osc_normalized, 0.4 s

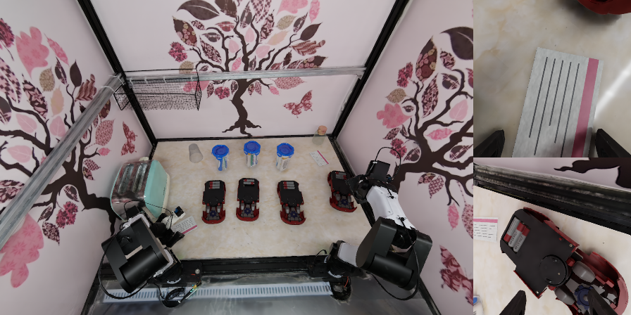R 271 -457 131, 50 -28 -82, -85 -33 -40, 55. L 170 331 16, 34 -39 -86, -76 -66 -1, 84. Camera -150 49 860, 65 0 -76, -3 -100 -3

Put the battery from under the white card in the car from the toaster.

[0.000, 0.000, 0.000, 0.000, 0.000, 0.000, -0.20, -0.038, 0.011, 0.182, -0.097, 0.041, 0.236, -0.46]
